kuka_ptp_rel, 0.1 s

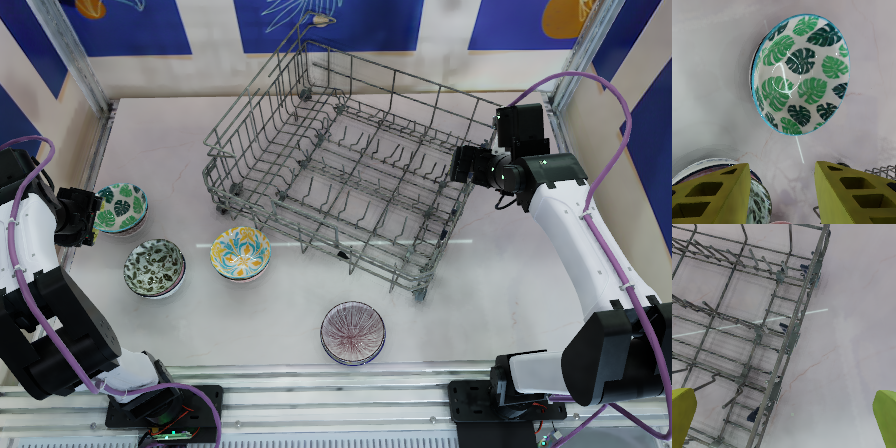R joints 7 75 68 -43 7 16, 361 -285 223, 64 -4 -77, -16 -98 -8, 93. L joints 32 82 65 -47 16 -47, 309 443 161, 49 -2 -87, 85 -23 48, 33. Camera -179 -4 938, 52 0 -86, -2 -100 -1

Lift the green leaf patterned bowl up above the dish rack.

L: PTP_REL {A1 0.40, A2 0.41, A3 -0.28, A4 0.38, A5 0.22, A6 -0.42}
L: GRIP(31.7)
